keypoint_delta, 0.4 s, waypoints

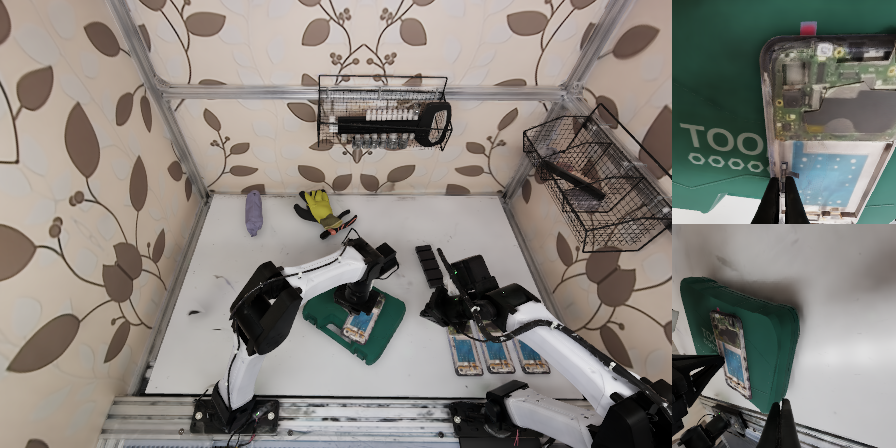R 219 777 347, -50 83 25, 73 55 -40, 0. L 42 825 376, -6 100 -4, 88 3 -47, 3. Camera 899, 0 77 63, 100 1 0

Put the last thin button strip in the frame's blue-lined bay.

R500500500 L502494503507501511515502507
